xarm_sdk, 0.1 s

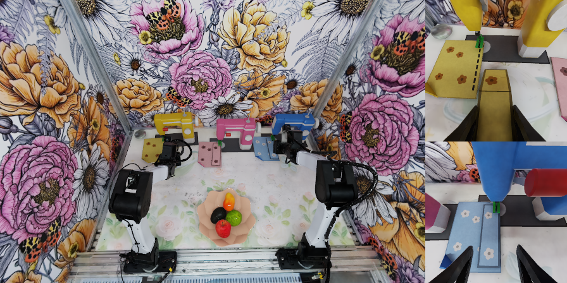R 524 -314 98, 77 -1 -64, -2 -100 0, 61. L 471 271 75, 75 12 -65, 14 -99 -2, 49. Camera -136 68 912, 64 -2 -76, -2 -100 0
right.set_servo_cartesian([523.5, -314.5, 97.8, 180.0, -50.1, -0.9])
right.set_gripper_position(551)
left.set_servo_cartesian([470.9, 271.5, 75.2, -178.1, -49.7, 6.6])
left.set_gripper_position(439)

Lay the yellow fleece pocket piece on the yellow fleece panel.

right.set_servo_cartesian([523.5, -314.5, 97.3, 180.0, -50.0, -0.9])
right.set_gripper_position(545)
left.set_servo_cartesian([482.8, 306.1, 81.7, -179.9, -51.5, 5.6])
left.set_gripper_position(396)
